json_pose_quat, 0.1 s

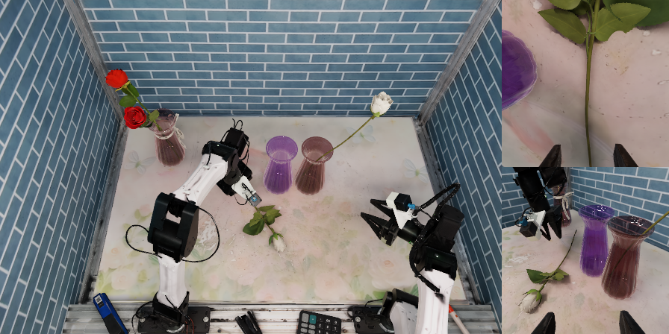R 230 -230 249, 64 75 -18, 76 -65 1, 46. L 383 125 109, 16 -20 -97, -61 75 -26, 38. Camera -224 94 1158, 54 0 -84, 0 -100 0
{"right": {"position": [0.230, -0.230, 0.249], "rotation": [0.266, -0.695, -0.325, -0.583], "gripper": 0.046}, "left": {"position": [0.383, 0.125, 0.109], "rotation": [0.043, -0.332, 0.934, -0.125], "gripper": 0.038}}

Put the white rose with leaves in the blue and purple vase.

{"right": {"position": [0.225, -0.226, 0.251], "rotation": [0.278, -0.697, -0.325, -0.576]}, "left": {"gripper": 0.039}}
